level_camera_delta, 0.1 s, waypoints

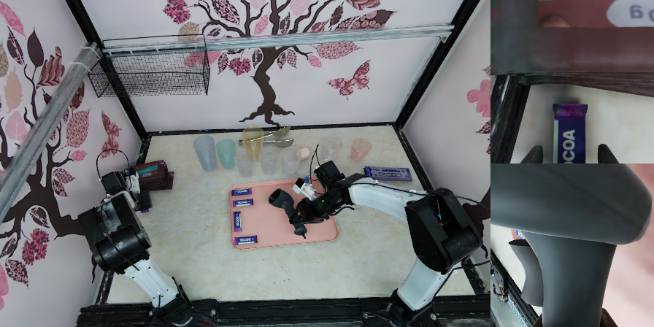R 125 812 380, -69 71 -12, 67 69 26, 34. L -425 848 492, -11 83 55, 98 -1 22, 40. Camera 886, -4 79 61, 100 5 0

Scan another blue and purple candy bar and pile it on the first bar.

R500500500499501500466 L505480500499500501499
